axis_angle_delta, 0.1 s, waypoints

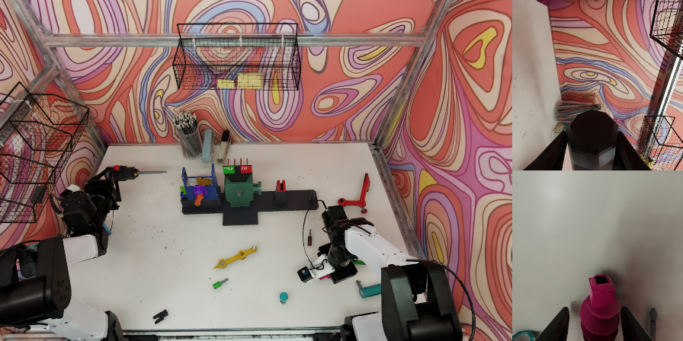R 193 -280 23, -2 -1 -100, 93 36 -2, 48. L 434 385 181, 100 3 -9, 9 0 100, 46. Camera -129 -56 880, 64 0 -77, -1 -100 0

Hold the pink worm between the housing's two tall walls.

right position: 0.5 0.0 -0.1; rotation: 0.28 -0.91 -0.29 1.9; gripper: 4.8
left position: 0.0 0.0 0.1; rotation: 0.81 -0.46 0.37 0.5; gripper: 3.1
